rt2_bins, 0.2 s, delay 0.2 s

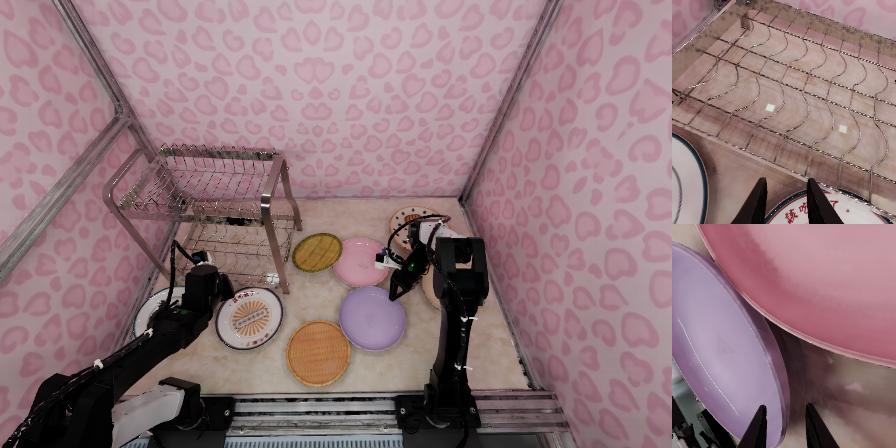R 305 -237 31, -41 44 -80, 57 -56 -60, 25. L 322 284 110, 79 14 -60, 26 -96 13, 30. Camera -122 -60 890, 64 0 -77, -1 -100 -1

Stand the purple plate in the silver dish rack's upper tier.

0 126 130 125 128 128 128 184 128 128 128 128 128 128 175
